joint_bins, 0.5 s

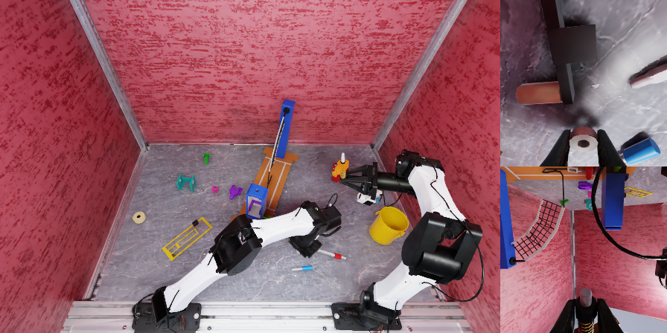R joints -19 97 85 -78 -76 89, 342 -250 272, 31 91 -27, -95 32 0, 19. L joints -64 142 124 -72 0 -15, 207 -128 23, 0 0 -100, -75 -66 0, 25. Camera -127 61 893, 64 -1 -77, 0 -100 1

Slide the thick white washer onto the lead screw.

128 128 128 128 128 128 0 115 95 108 120 127 112 0
